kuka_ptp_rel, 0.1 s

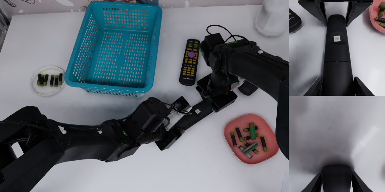R joints 18 120 85 -55 1 73, 366 -187 15, -1 0 -100, -83 -56 1, 47. L joints -51 113 53 19 3 2, 289 -75 23, 42 -62 -67, -83 -56 1, 50. Camera 10 -15 724, 47 4 -88, 3 -100 -3

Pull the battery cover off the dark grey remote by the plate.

R: PTP_REL {A1 -0.15, A2 0.10, A3 -0.09, A4 0.37, A5 0.58, A6 -0.17}
R: GRIP(0.6)
L: PTP_REL {A1 0.08, A2 -0.93, A3 -1.03, A4 -0.38, A5 0.11, A6 -0.08}
L: GRIP(7.2)
